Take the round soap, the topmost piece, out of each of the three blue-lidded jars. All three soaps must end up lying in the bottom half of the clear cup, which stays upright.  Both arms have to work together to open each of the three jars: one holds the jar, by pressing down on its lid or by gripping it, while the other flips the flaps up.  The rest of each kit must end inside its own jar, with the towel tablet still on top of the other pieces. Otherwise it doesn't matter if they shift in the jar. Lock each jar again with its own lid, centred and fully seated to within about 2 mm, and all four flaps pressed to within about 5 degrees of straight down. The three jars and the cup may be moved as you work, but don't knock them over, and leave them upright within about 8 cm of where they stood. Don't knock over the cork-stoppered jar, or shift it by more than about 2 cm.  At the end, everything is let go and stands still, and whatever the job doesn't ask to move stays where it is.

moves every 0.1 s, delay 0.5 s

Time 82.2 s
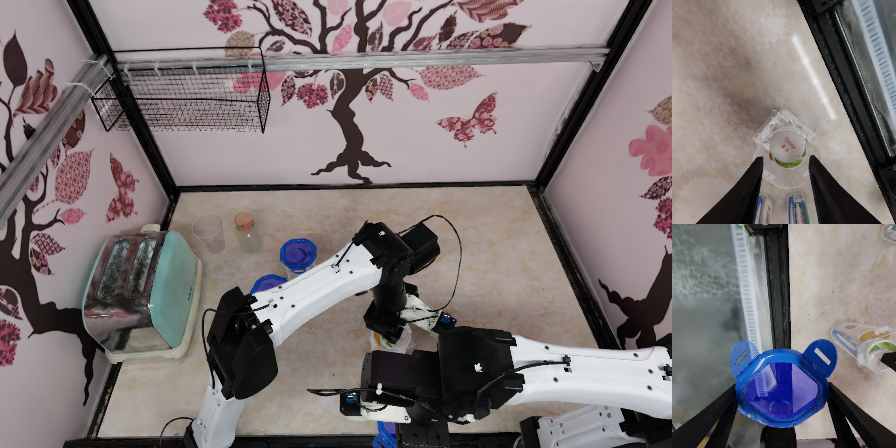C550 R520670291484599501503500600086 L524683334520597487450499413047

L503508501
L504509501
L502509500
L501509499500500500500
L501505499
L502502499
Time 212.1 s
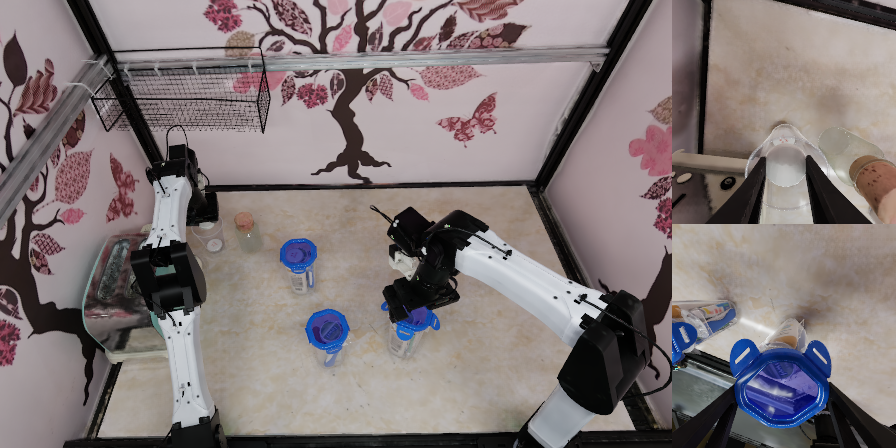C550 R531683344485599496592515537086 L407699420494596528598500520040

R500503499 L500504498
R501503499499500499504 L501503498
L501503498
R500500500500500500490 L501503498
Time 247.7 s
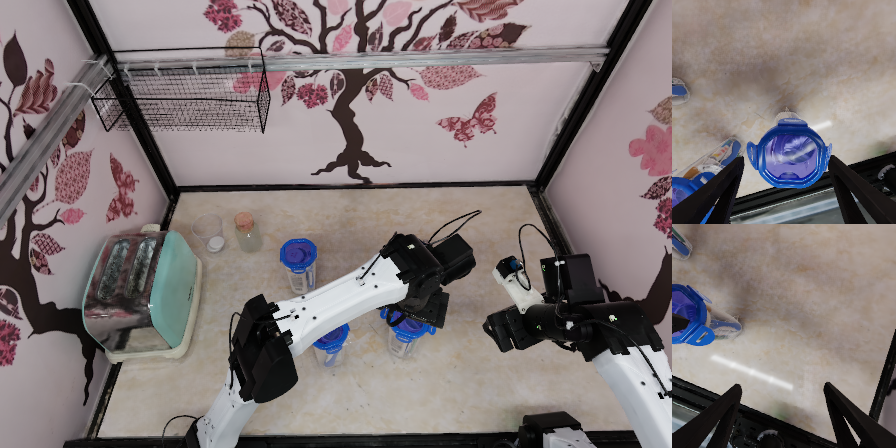C550 R574677338481587545593501538084 L530682346508596526594501467086

hold
hold
hold
hold
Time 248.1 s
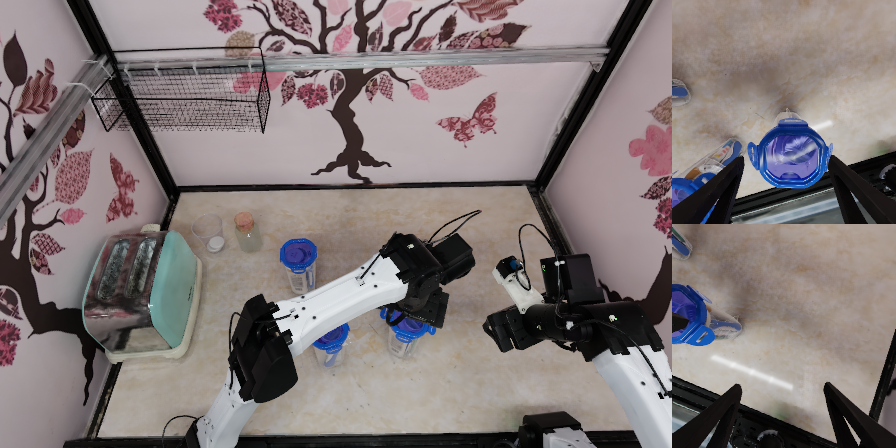C550 R574677338481587545593501538084 L530682346508596526594501466086

L501503500
L502505501501500499500
L502507501
L502506501
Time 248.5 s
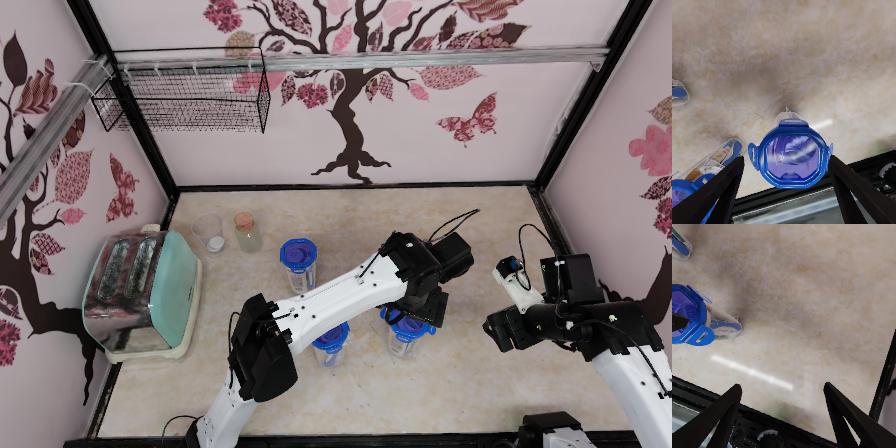C550 R574677338481587545593501538084 L530682346508597525594501465086

L504501502
L505501502
L507502501500500496500
L509503501500501494500
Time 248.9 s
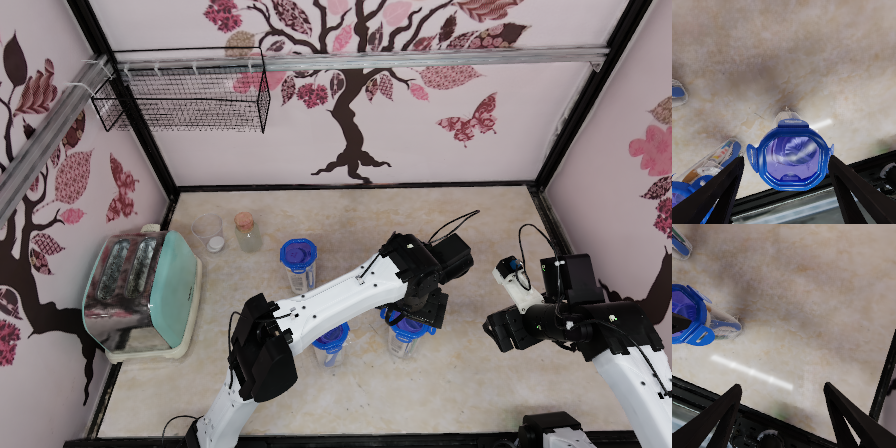C550 R574677338481587545593501538084 L530683346508597524594501465086

L510503500498501491500
L510503500498501490500
L510503500496501487500
L511501500496502485500
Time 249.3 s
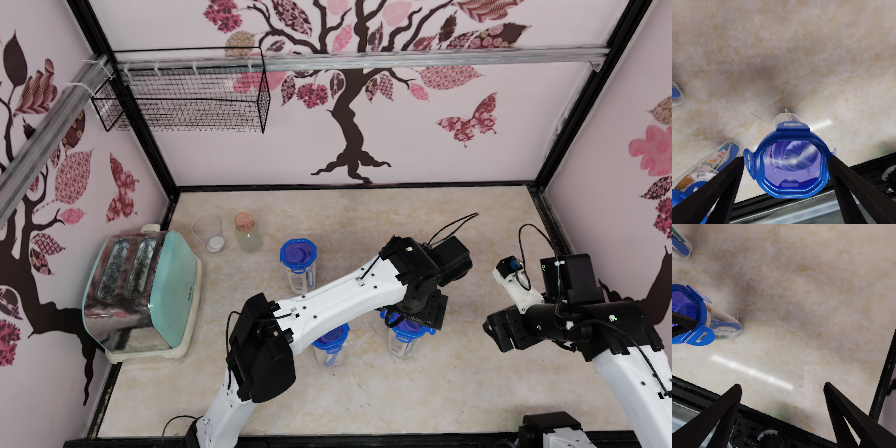C550 R574677338481587545593501538084 L530685346509596525594500465086

L503505500495501487500
L496509498494500489500
L499509497495500492500
L503509496495500496500
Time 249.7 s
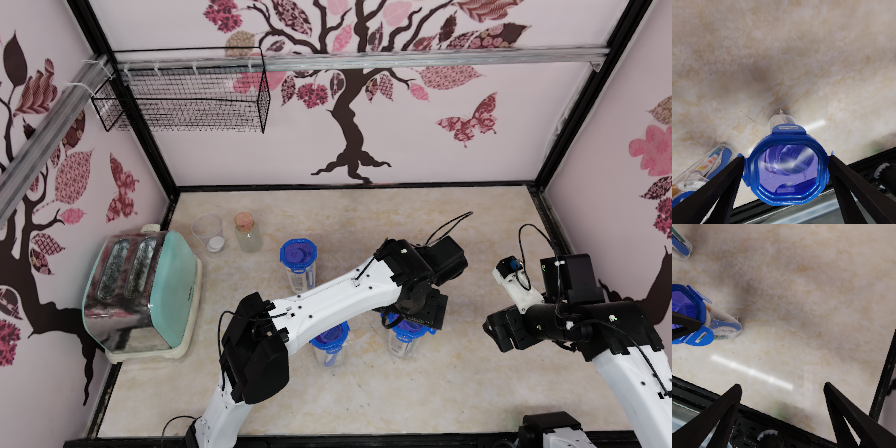C550 R574677338481587545593501538084 L531686346516596523593493465086

L505508496496501499500
L505508496497501500500
L505508496497501500500
L505508496497501500500
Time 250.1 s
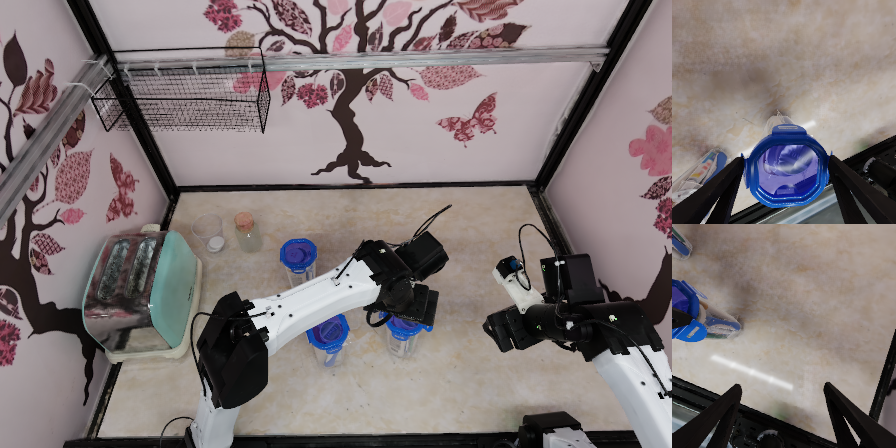C550 R574677338481587545593501538083 L529685347526594522592482466086

L504508497
L504508497
L502507498
L500505499
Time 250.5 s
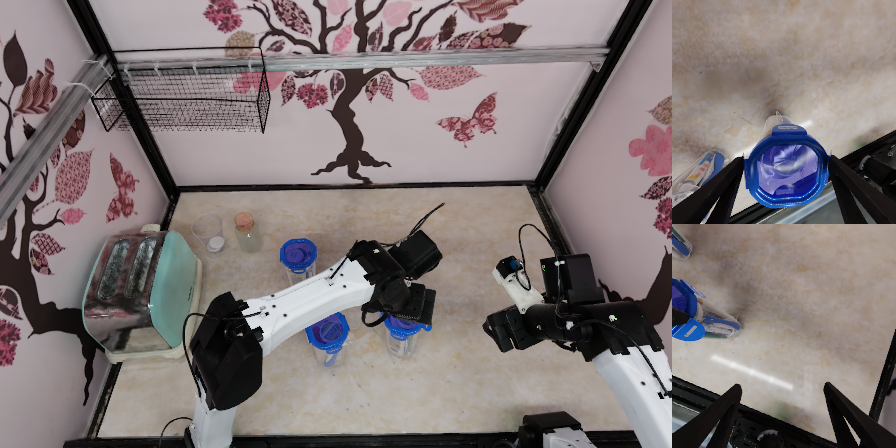C550 R574677338481587545593501538083 L529685347528594520592480467086

L498504501
L497504501
L497503501
L498503501
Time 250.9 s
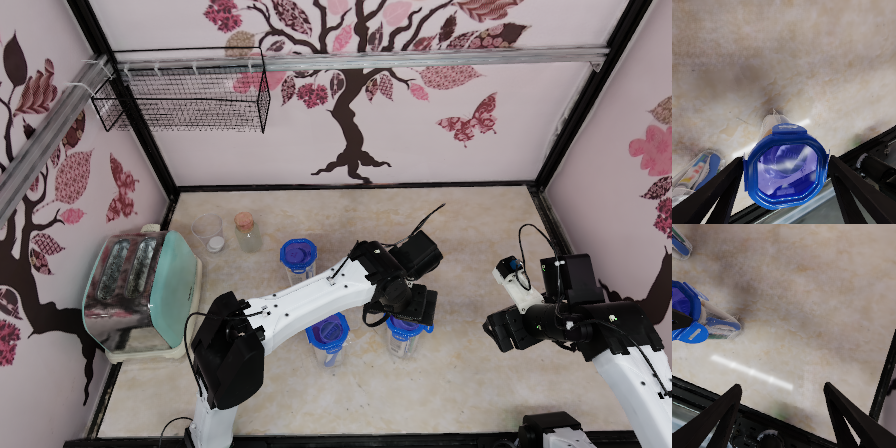C550 R574677338481587545593501538083 L530686346530594518591477466086

L498503500
L498503500
L498503500
L498503500
L498503500
L498503500
L498503500
L498502500
L498498500
L497497500
L497497500
L487493498501499509500
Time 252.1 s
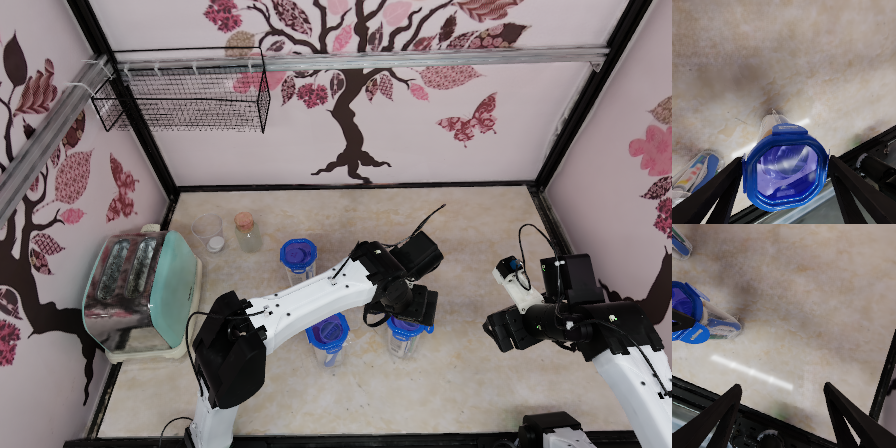C550 R574677338481587545593501538083 L530687346530594517591477466086

L477489496502498517500
L477484496503498521500
L479481497505498521500
L497479499506500514500
L512476503507501506500
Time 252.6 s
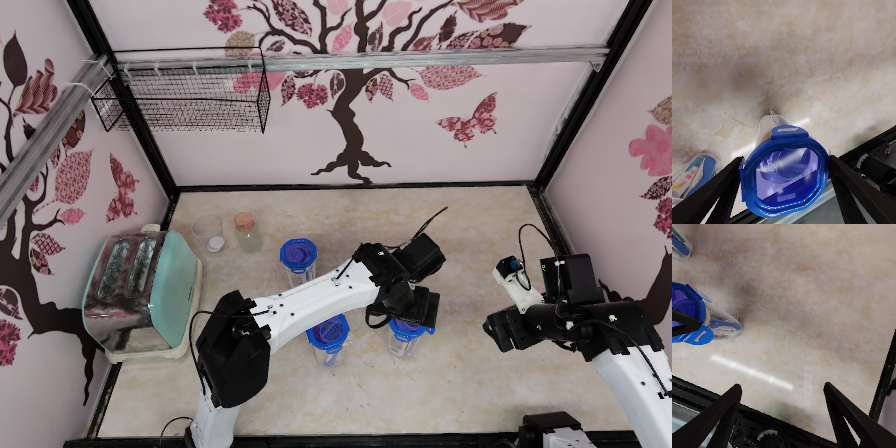C550 R574677338481587545593501538083 L531688346529594517591478466086

L513480504506501501500
L508484504505500499500
L506490502503499498500
L510492501503499497500
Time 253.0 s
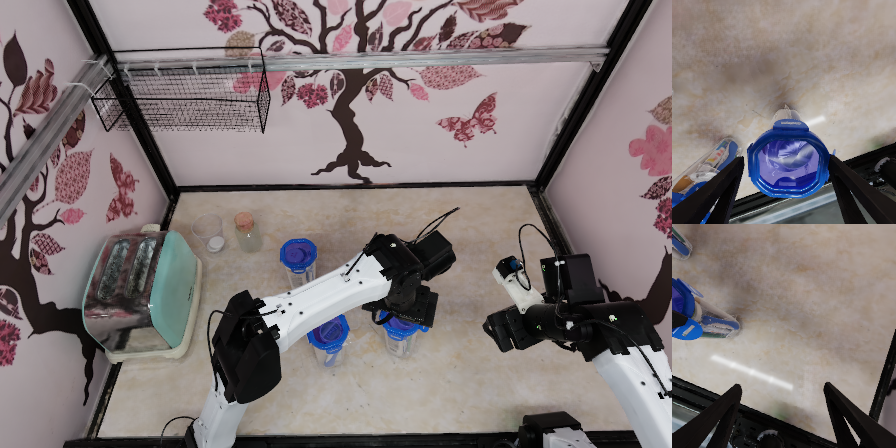C550 R574677338481587545593501538083 L527685346512597520594495467086

L515493502503499495505
L518493501503500494505
L517491502503500493500
L514489503504500493500
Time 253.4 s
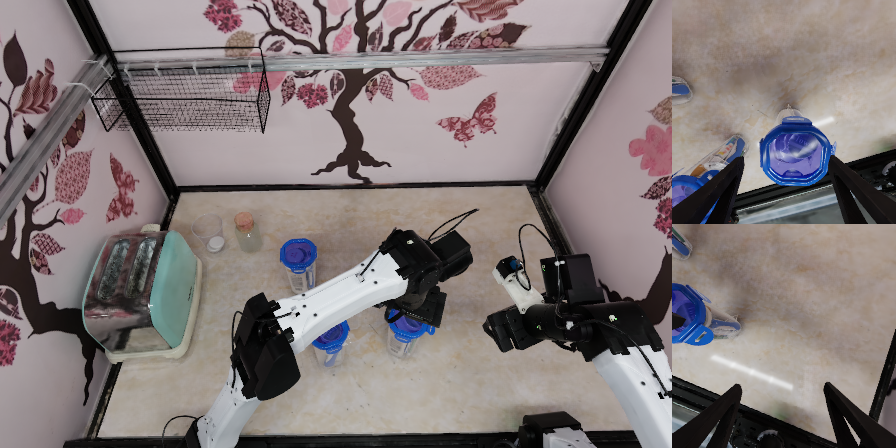C550 R574677338481587545593501538083 L528682346505597522594503465086

L512488503504500493500
L512488503504500494500
L512488503503500494500
L512488503503500494500
